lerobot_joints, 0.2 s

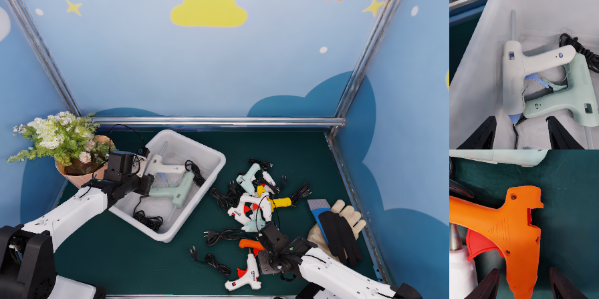R joints 40 56 22 -42 8 30, 142 -218 18, 27 4 -96, 13 -99 -1, 56. L joints -13 84 53 -16 -1 7, 389 220 136, 69 -13 -72, -29 -95 -11, 57. Camera -136 -52 895, 65 -1 -76, 0 -100 1
{"right_j1.pos": 39.6, "right_j2.pos": 55.8, "right_j3.pos": 22.5, "right_j4.pos": -42.4, "right_j5.pos": 7.9, "right_j6.pos": 29.9, "right_grip.pos": 62, "left_j1.pos": -12.7, "left_j2.pos": 83.5, "left_j3.pos": 53.4, "left_j4.pos": -15.6, "left_j5.pos": -1.4, "left_j6.pos": 7.4, "left_grip.pos": 62}

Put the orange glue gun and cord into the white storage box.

{"right_j1.pos": 39.1, "right_j2.pos": 55.1, "right_j3.pos": 22.2, "right_j4.pos": -41.0, "right_j5.pos": 7.8, "right_j6.pos": 30.1, "right_grip.pos": 60, "left_j1.pos": -10.9, "left_j2.pos": 77.3, "left_j3.pos": 58.0, "left_j4.pos": -20.4, "left_j5.pos": 1.1, "left_j6.pos": 8.3, "left_grip.pos": 63}
